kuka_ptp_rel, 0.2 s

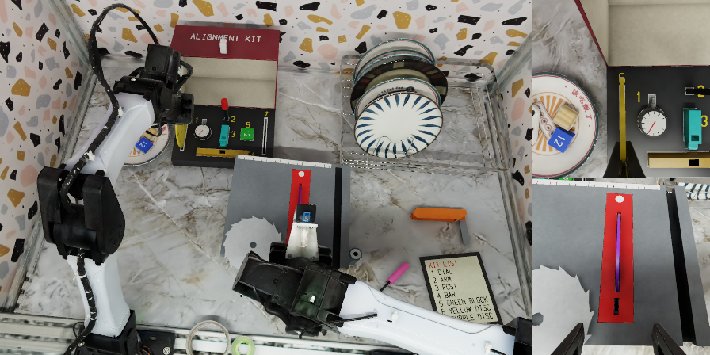R joints 73 90 75 -62 38 70, 192 -32 172, 66 -2 -75, -2 -100 0, 57. L joints -6 121 104 -48 -4 -6, 509 265 123, 46 2 -89, 3 -100 -1, 4. Camera -7 22 887, 43 2 -90, 8 -100 1

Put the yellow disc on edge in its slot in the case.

R: GRIP(58.3)
L: PTP_REL {A1 -0.15, A2 -0.92, A3 -3.56, A4 4.63, A5 -0.21, A6 -0.04}
L: GRIP(0.0)
